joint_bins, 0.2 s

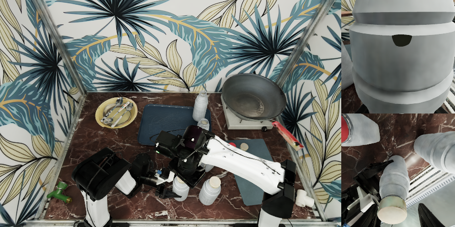R joints 65 106 110 -94 1 107, 146 -3 209, -1 1 -100, -67 -74 0, 58. L joints -36 107 20 66 69 21, 149 8 80, -26 -96 -12, -97 26 1, 59. Camera -97 51 884, 61 -1 -79, 0 -100 1

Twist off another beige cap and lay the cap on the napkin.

128 128 129 127 128 128 163 128 128 128 128 128 128 51
